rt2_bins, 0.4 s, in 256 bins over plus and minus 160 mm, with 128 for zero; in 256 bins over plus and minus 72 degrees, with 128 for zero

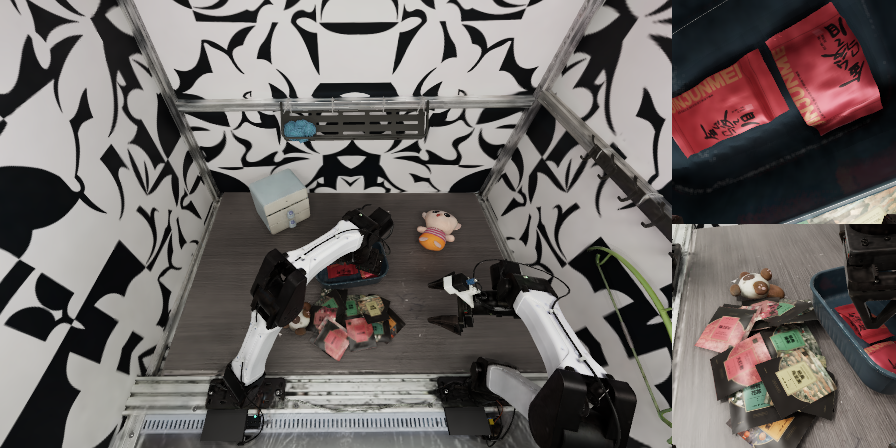R 176 -183 185, 19 90 -40, 98 -21 0, 88. L 327 0 114, 16 0 -99, -31 -95 -5, 86. Camera -124 71 883, 63 -1 -78, -1 -100 0

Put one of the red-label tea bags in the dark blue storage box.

0 128 128 128 128 128 128 0 79 155 137 131 135 68 0
